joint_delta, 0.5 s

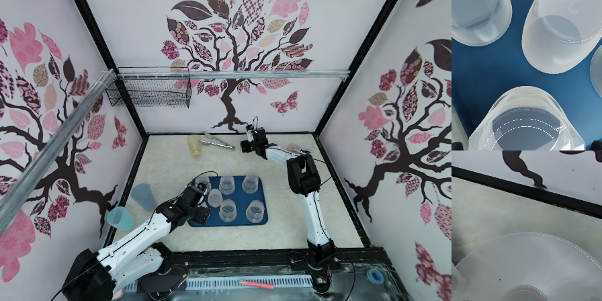R joints 20 139 105 -3 -1 0, 611 -86 66, 75 29 -59, 35 -94 -1, 73. L joints -39 57 32 -35 -5 -9, 201 174 84, 45 -22 -86, -44 -90 0, 84. Camera -132 69 878, 64 -2 -76, -3 -100 1

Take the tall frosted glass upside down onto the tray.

R504407528386467595459 L549523662408607485501
